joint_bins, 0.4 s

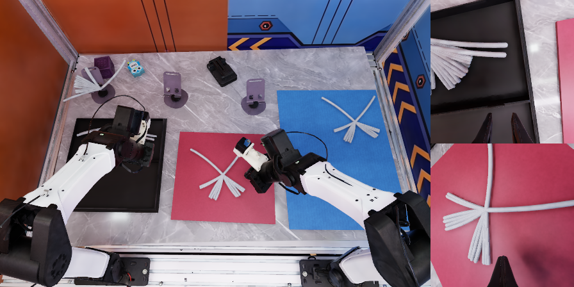R joints 31 94 48 -20 -20 -11, 265 -72 49, 15 51 -85, 76 -61 -23, 0. L joints -11 91 57 -39 -4 0, 325 248 71, 30 0 -95, -19 -98 -6, 22. Camera 18 4 863, 40 3 -92, 1 -100 -2

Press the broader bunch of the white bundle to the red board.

128 128 128 128 128 128 0 104 129 129 124 141 75 60
